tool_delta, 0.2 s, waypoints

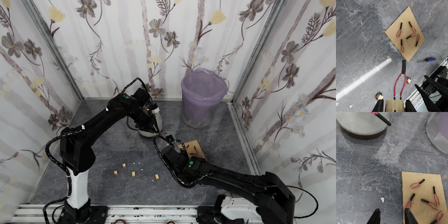R 49 723 358, -9 68 72, 93 -20 31, 27. L -49 665 448, 57 82 -8, 76 -56 -33, 21. Camera 864, 2 76 65, 100 -2 0

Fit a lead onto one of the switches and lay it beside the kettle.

R451547511469484544499 L545481523526527518479
